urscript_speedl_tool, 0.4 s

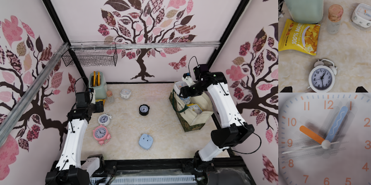R 293 594 474, -21 92 34, 95 11 28, 68. L -282 641 427, -6 72 69, 100 0 9, 70. Camera 891, 0 77 64, 100 1 0

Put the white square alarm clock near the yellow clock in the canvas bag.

speedl(in_tool([-0.035, 0.131, -0.015, 0.07, -0.03, -0.04]), a=5) # right
rq_move(134) # right
speedl(in_tool([0.000, 0.000, 0.000, 0.00, 0.00, 0.00]), a=5) # left
rq_move(57) # left
